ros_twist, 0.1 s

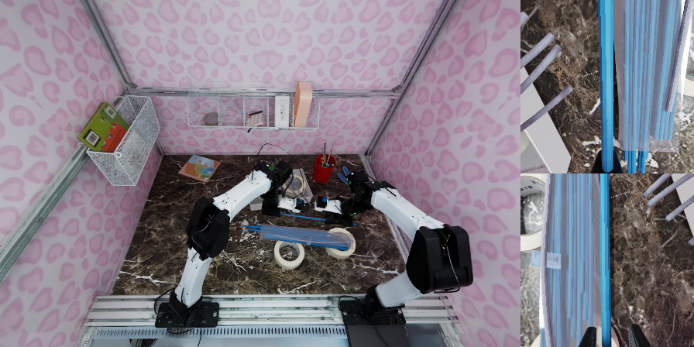R 291 -195 120, 7 49 -87, 99 -15 0, 23. L 318 10 120, -3 -14 -99, -99 15 0, 1. Camera -104 70 871, 64 -1 -77, -1 -100 0

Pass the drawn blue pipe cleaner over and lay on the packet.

right_twist: {linear: {x: 0.000, y: -0.006, z: 0.001}, angular: {x: 0.00, y: 0.00, z: 0.00}}
right_gripper: {position: 0.000}
left_twist: {linear: {x: 0.000, y: 0.000, z: 0.000}, angular: {x: 0.00, y: 0.00, z: 0.00}}
left_gripper: {position: 0.000}
